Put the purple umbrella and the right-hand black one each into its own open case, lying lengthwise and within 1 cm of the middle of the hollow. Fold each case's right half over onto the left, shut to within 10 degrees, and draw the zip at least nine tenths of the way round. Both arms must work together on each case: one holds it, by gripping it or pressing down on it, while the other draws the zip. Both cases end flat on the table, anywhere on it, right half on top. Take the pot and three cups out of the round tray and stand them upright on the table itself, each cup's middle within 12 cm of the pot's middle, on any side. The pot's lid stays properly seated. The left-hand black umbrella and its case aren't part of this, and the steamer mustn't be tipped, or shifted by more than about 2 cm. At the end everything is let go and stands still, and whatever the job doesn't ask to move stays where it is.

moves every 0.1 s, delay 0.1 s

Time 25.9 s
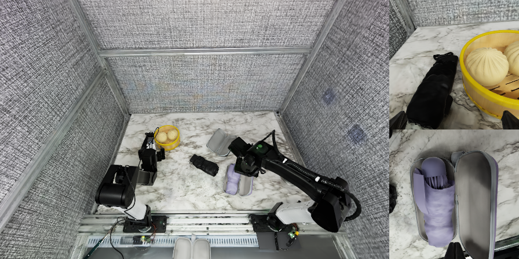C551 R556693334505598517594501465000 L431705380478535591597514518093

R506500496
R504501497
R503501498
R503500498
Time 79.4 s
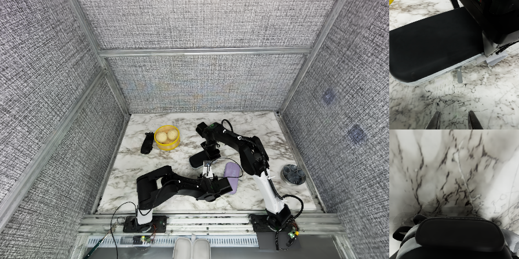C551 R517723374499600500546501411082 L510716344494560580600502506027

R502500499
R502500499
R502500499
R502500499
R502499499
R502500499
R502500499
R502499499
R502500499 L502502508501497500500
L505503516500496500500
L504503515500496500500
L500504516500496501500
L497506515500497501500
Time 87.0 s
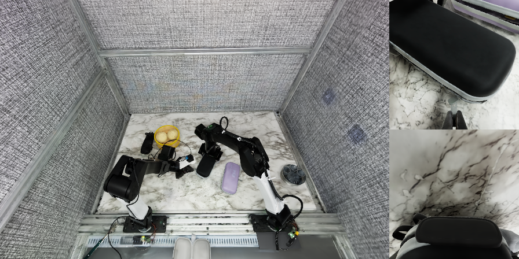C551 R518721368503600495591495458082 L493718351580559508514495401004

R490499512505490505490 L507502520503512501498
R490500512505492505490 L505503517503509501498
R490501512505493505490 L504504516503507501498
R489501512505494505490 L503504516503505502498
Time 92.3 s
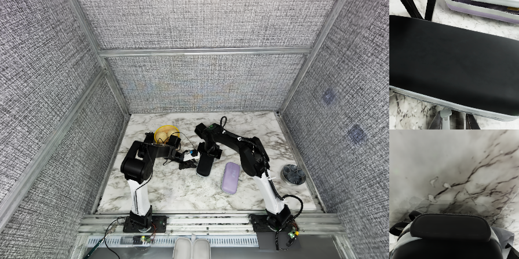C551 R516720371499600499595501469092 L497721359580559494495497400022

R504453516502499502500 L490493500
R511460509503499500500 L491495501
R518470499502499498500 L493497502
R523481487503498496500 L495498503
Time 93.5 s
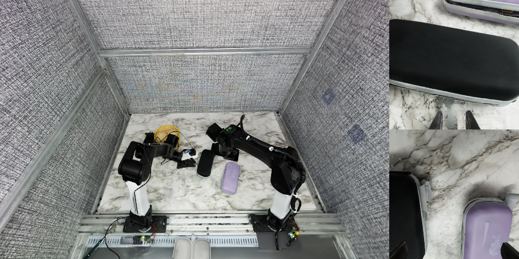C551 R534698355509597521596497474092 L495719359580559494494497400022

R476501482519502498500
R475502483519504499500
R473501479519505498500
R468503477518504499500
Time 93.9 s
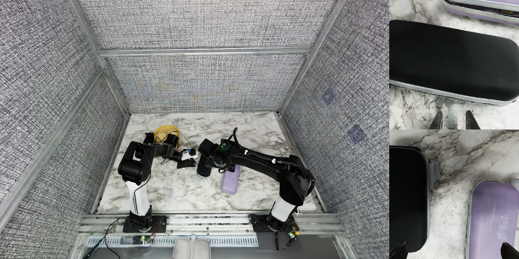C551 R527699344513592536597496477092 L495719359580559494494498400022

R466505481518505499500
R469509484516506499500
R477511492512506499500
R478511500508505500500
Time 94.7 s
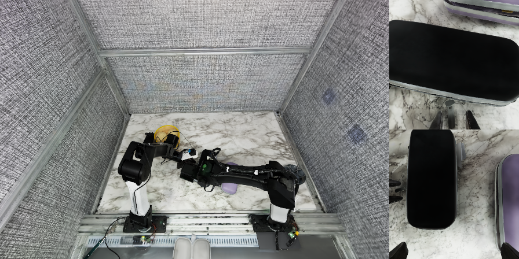C551 R513702336515585551596499473092 L495719359580559494494498400022

R483510502
R483509503
R483509502
R483510502
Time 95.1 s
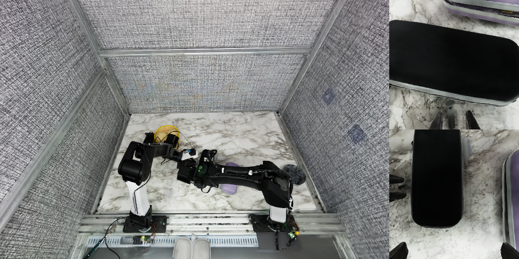C551 R510704336515584551596499473092 L495719359580559494494498400022

R483510502
R486509502
R489507503
R491506502
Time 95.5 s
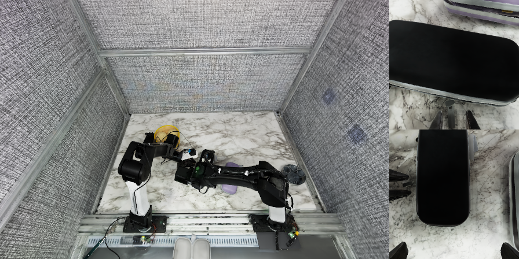C551 R508705336515584551596499473092 L495719359580559494494498400022

R491506502
R491506502
R491506503
R492505502
R495503502
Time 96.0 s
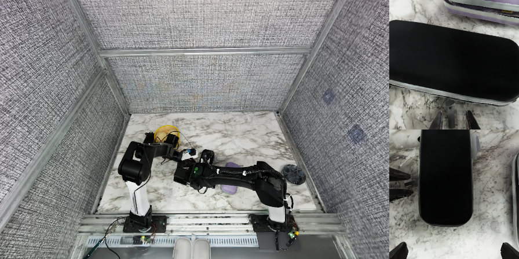C551 R507706336516584552596499472092 L495719359580559494494498400022

R497501501
hold
hold
hold
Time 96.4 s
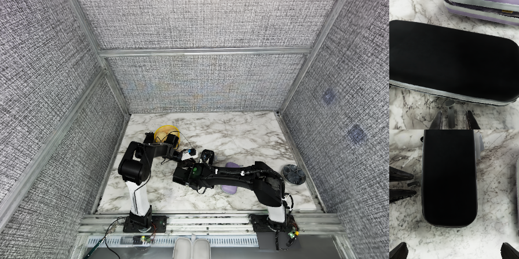C551 R506707337515584553596500472092 L495719359580559494494498400022

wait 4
R500508506500499500500
R499516512500497500500
R500522516500497500500
R505525517500497498500
R507525517
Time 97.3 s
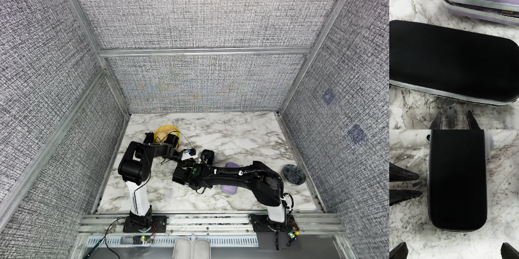C551 R504711339513583554597502474092 L495719359580559494494498400022

R507523517
R507521515
R507519514
R507517512
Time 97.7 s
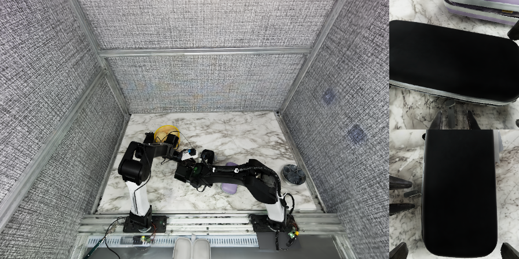C551 R505716343513583554597501475092 L495719359580559494494498400022

R507512508
R507511507
R508511507
R509513508
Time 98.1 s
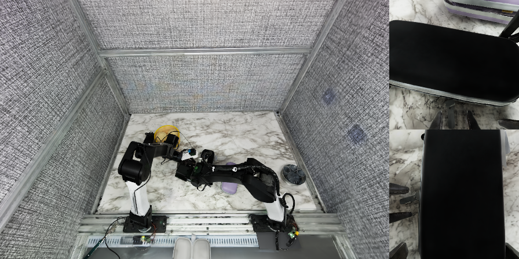C551 R505718345512583554597502475092 L495719359580559494494498400022

R509514508
R509514507
R508511505
R508509504
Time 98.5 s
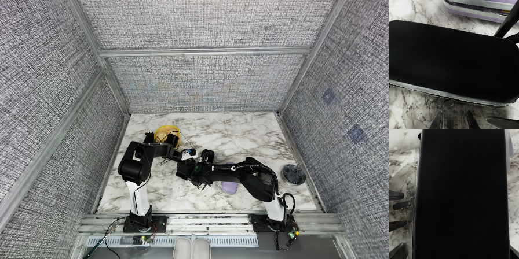C551 R506721347513583554597501475092 L495719359580559494494498400022

R508507503
R508507502
R508507502498500498491
R508506502498500498491
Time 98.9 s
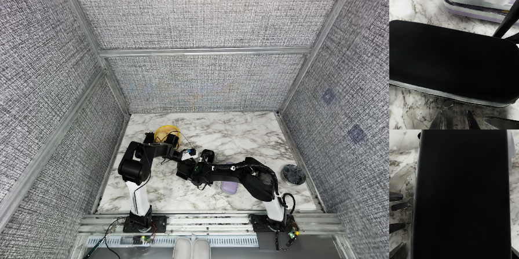C551 R506721347513583554597501476089 L495719359580559494494498400022

R506505502499500499482
R503504500499500499482
R501503498499499499482
R502502498499500499491
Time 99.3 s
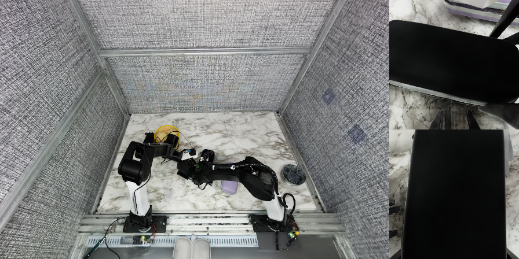C551 R507722348514583554597500475081 L495719359580559494494498400022

R502502498499500499491
R502502498499500499491
R501502498
R501502499
R501502499
R501502499
R501502499
R501502499
R501502499
R501502499
R501502499
R501502499
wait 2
L497503502
L494505505500499501500
L497508505
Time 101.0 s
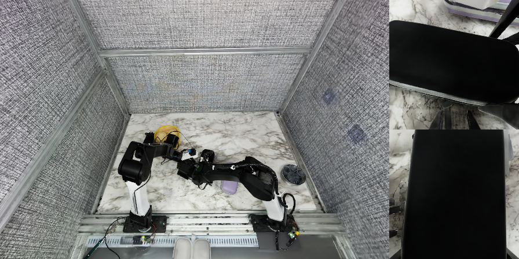C551 R507722348513583554597500475080 L495719359580559495494498400022

L500511504
L501512501
L501512500
L499512499497499501500
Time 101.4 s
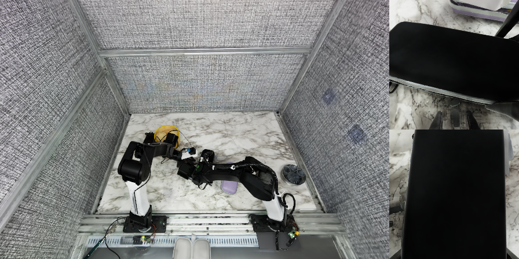C551 R507722348513583554597500475080 L495718361580559497495501400022

L499512498496499501500
L499512497496499501491
L499512496496499501491
L499511496496499501487
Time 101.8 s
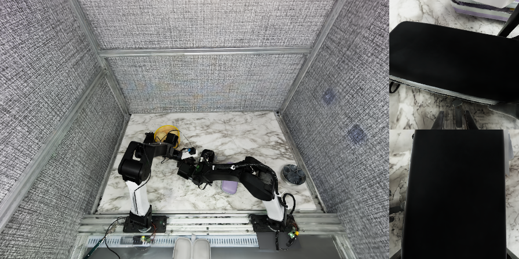C551 R507722348513583554597500475080 L495719361580559497496501400014

L499508497497500501489
L499505497498500500492
L499505497
L499504497
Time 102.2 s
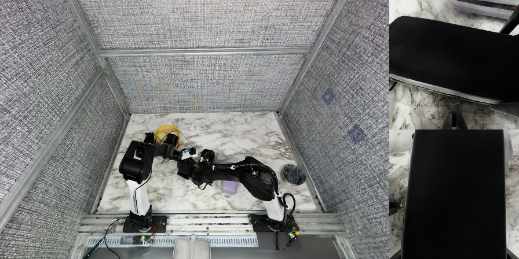C551 R507722348513583554597500475080 L495720361580559496496499400004

L499504497
L499504497
R503493496500493500490 L500498500499499502498
R505486493500487501490 L501492502499498503498
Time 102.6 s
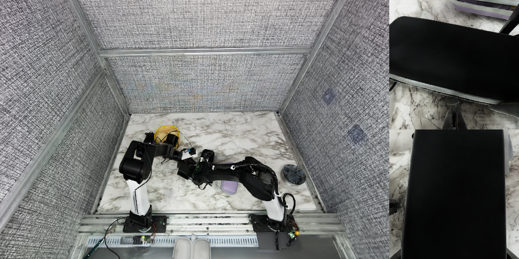C551 R507722348513583555597500476080 L495720361581559496496499400004

R507486490500481501490 L500492505499496505498
R507487488499479501490 L498492509499495506498
R505487488499477501490 L494493514500493507498
R503487489499476501490 L490492517501491508498
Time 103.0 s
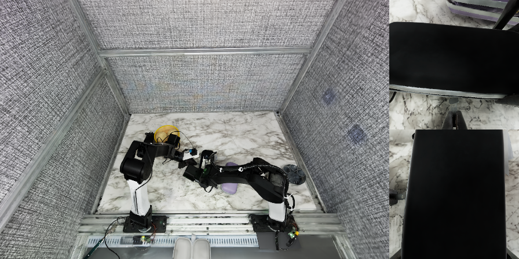C551 R511722346503583556600500494080 L497720360580559494494498400004

R503488488500475501490 L486493519501490509498
R504488488500475501490 L483493520501489510498
R504487489500474501490 L479493522501490511498
R504487490500473500490 L475494522501491512498
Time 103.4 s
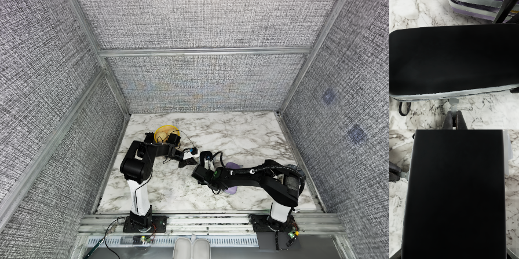C551 R514722344490583555599502515080 L497720361579560495496497400004

R503488494500471499490 L471495523502494512498
R504488499501469498490 L470496523503498512498
R505488502502468497490 L473496522504502511498
R506489504503467497490 L476497519504505511498
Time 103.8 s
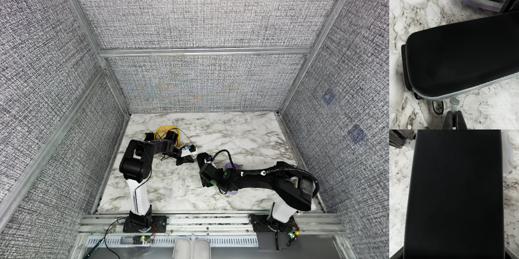C551 R516721343475584549592504539080 L491719365576565495498494400004

R505489505503467498490 L479497514505507510498
R504488505504467498490 L481496511505508510498
R503488506504466499490 L484496509505509510498
R502488505504466499490 L485496509505509510498
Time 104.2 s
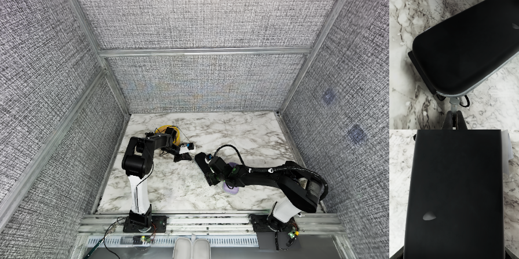C551 R520721346464584541579503561080 L488719368572568490491495401004

R500488505504465500490 L487496507505508510498
R498488504504465500490 L487496505505506511498
R496487505504465501490 L486496505505505511498
R494487507504465501490 L486496506505505512498
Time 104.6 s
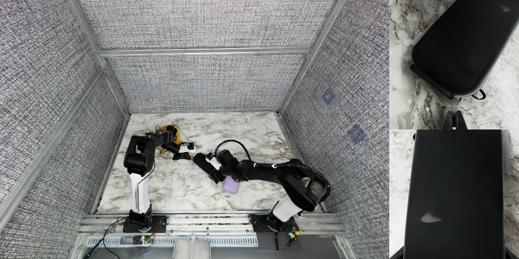C551 R522721349455584530560503580080 L487719368568572486484496401004

R493487508504465501490 L487497507505506512498
R493488508505465501490 L488497508506508512498
R493490506505467501490 L490499506506508511498
R493491504504470501490 L491500505506507511498
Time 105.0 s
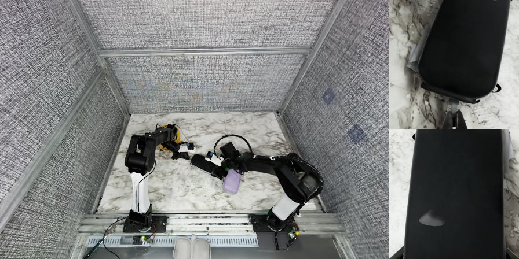C551 R522722354448584517536503593080 L485720369564575483479496402004

R493492503504473501490 L491501504505506510498
R493492504503476502490 L493502503505505510498
R493493504503477502490 L495503502505505509498
R493495505503478502490 L495504501505506510498
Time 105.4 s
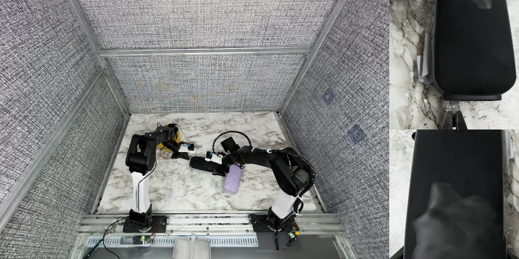C551 R523722355446584505515503599080 L485720368561578482476496403004

R493495504503483502490 L495503502505505509498
R493495502503488502490 L494503502505504509498
R493495500503493502490 L494502503504503508498
R492494501503495502490 L493503503504503508498
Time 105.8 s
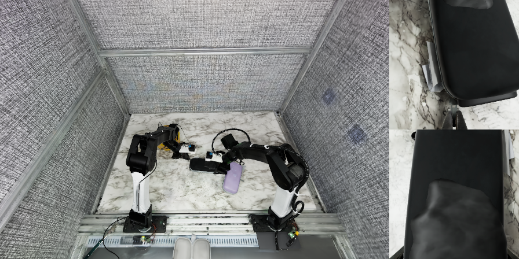C551 R523722356445584500504503600080 L485720368559578482474497403004

R492494501503495502490 L493503503504503508498
R492494501502496502490 L492503502504503508498
R492494501502496502490 L492503502503502508498
R492494501502496502490 L492503502503502507498
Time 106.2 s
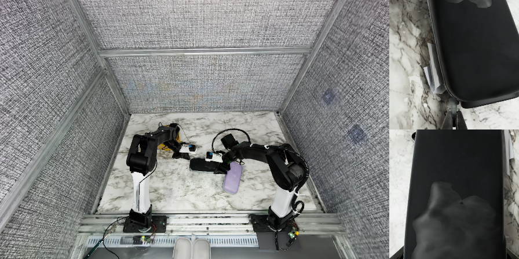C551 R523722357445583500503502600080 L486720368558579482472498404004

R492494501502496502490 L492503502502501506498
R492494501502497502490 L492503502502500505498
R492494501502497502490 L492503502501499504498
R492494501502497502490 L493503501501499504498
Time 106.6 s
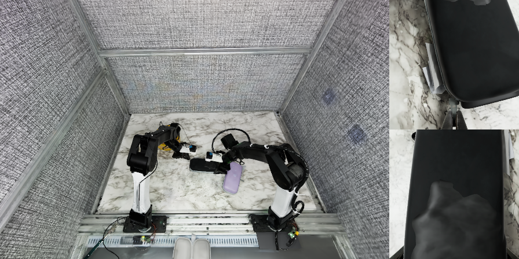C551 R523722357445583500503502600080 L486720368556581482471499404004

R492494501502497502490 L495503500500499503498
R492494501502497502490 L495503501
R492494501502497502490 L495503501
R492494501502497502490 L495502501
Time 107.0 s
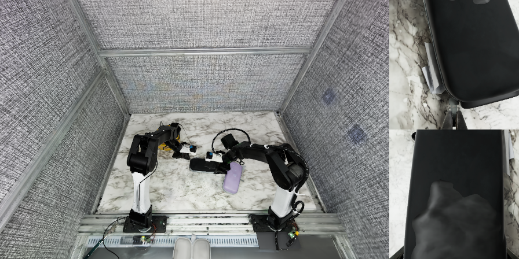C551 R523722357445583500503502600080 L485720368555582482470499405004

R492494501502497502490 L495502501
R492494501502497502490 L495502501
R492494501502497502490 L495502501
R492493501502497502490 L495502501
R492494501502497502490 L495502501
R492494501502497502490 L495502501
R492494501502497502490 L495502501500499502524
R492494501502497502490 L496502501500499502524
R493494500502497501490 L498500501500499500516
R493494500502498501490 L510493498498499491500
R493495500502498501490 L515490497497499488500
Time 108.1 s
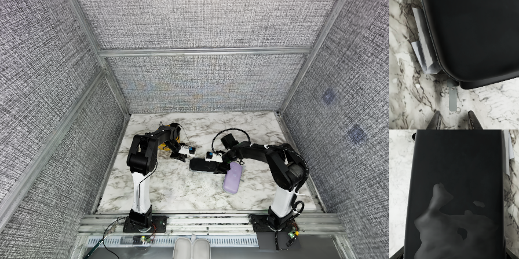C551 R523722357444583500502502600080 L480724369543589485470498405026

R493495500 L516490497497499488500
R493495500 L517489497497499488500
R493495500 L516490497497499489500
R493495500 L512477498498499489500
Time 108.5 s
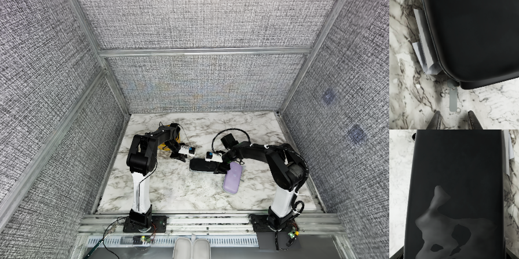C551 R522722357444583500502502600080 L481723369546587484471498404026

R493495500 L507465500498498490500
R494489512 L503453501497493487500
R495483523502499501490 L501441503498488483500
R497483537502501501490 L504441499498483483500
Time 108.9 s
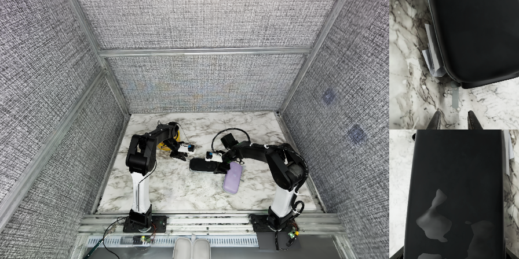C551 R522722357445584497500503600080 L480717370553583484476497403026

R498485547503502502490 L509445495499480484500
R500486541504503502490 L512461492498485488500
R501486544505504501490 L515471493498483491500
R502486546506503501490 L517475496499480494500
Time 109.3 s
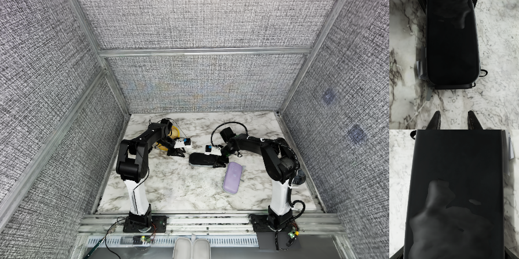C551 R522721367444583496502506600080 L480706368562578494494497400026

R500486541506503501490 L514479497500483495500
R502486547507504501490 L517476498502482497500
R502487549506504500490 L517479501504480499500
R501486544507503500490 L513484499503484500500
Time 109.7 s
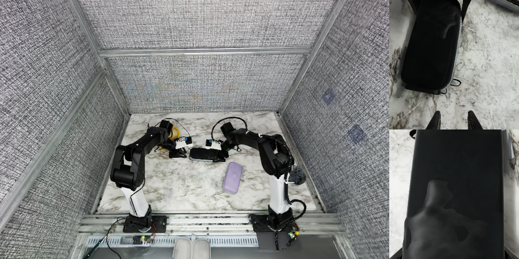C551 R522721377444583496504507600080 L483703364562578503512494401026

R503487547507504500490 L514483500504482501500
R504487547506504500490 L514484502504478501500
R502487542506503500490 L511486501504482501500
R504488545507504500490 L514484501505480500500
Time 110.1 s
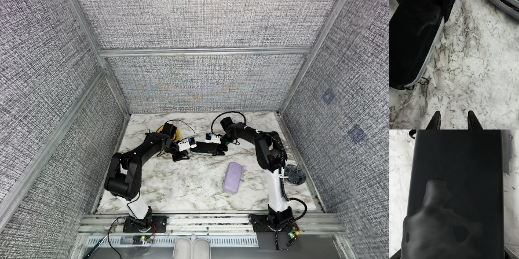C551 R523721389444583499507506600080 L487702360558581512528494404026

R505488544506504500490 L514484503507478499500
R503488537506503500490 L511487502506481499500
R504494536506503500490 L514485501507480498500
R504498531505503499490 L514484504508478498500
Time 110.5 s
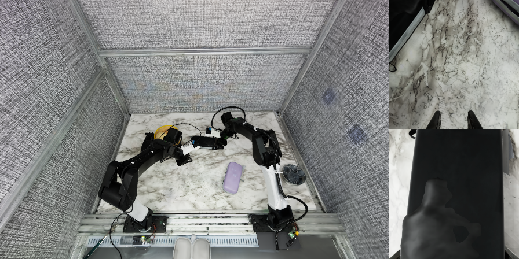C551 R524721397444583501509505599080 L490701358552582522544496410026

R502499529505502499490 L512485504508481497500
R503499523505502499490 L514484503508481497500
R504499515504502499490 L513483505509480496500
R504499512504502499490 L512484504509480496500
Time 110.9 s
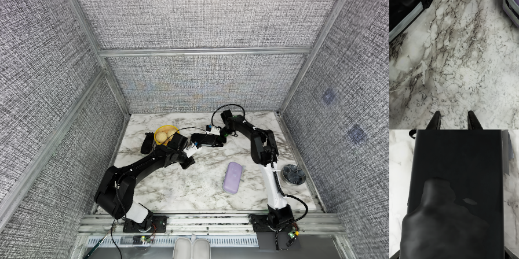C551 R523722401443582501510505599080 L493702355545583532559499419026

R504499512504502499490 L510484505509485496500
R504498512504502499514 L508483508509486495500
R504499512504502499513 L508483508509488495500
R504498512504502499510 L511484504508488495500
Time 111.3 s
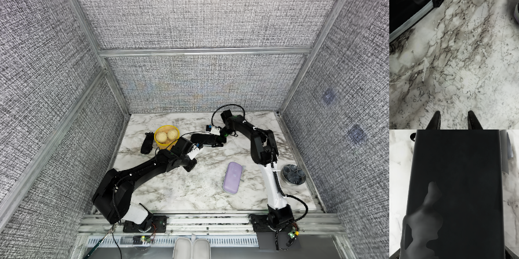C551 R524724402444583501510506599092 L494702354540583540568502427026

R500490510505501500500 L512483503508488495500
R497490507504500500500 L512483503509488494500
R496490505503500501500 L509483505508490494500
R495490504503500501500 L506483507508493494500
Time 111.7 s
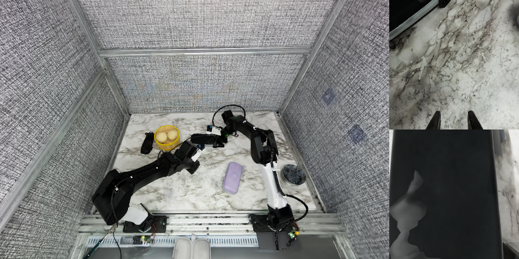C551 R526724404446584504511503599092 L497702352536582544574503433026

R495491502 L505482509507495495500
R495491502 L506482508507497495500
R496492502 L507482506507498495500
R497492502 L507483506507499495500
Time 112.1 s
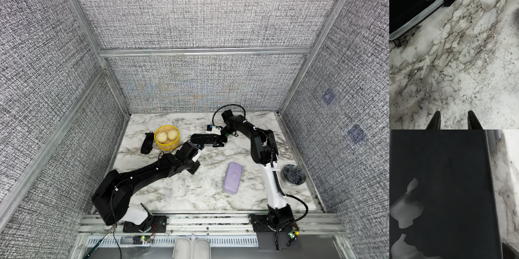C551 R525723404446584505512502599092 L497702353535581547577504436026

R498493501 L507485505506499495500
R498494501 L504490504504500497500
R498494500 L502496502
R498494500
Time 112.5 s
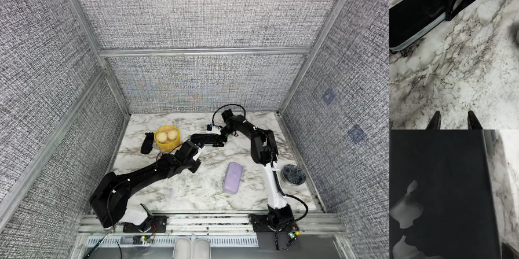C551 R525723405446584505512502599092 L498698354538577551577504437026

R498494500
R499494500
R499494500
R499495500
R499495500
R499497499
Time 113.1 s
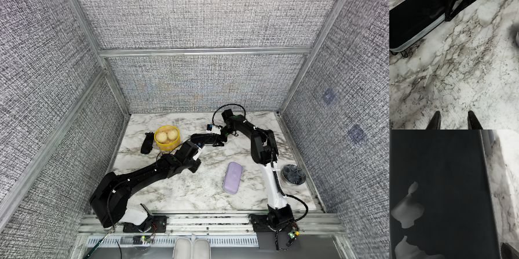C551 R525722405445583506512501599092 L498698354538577551577504437026

R499499499
hold
R499501498
R499501498
R500501498
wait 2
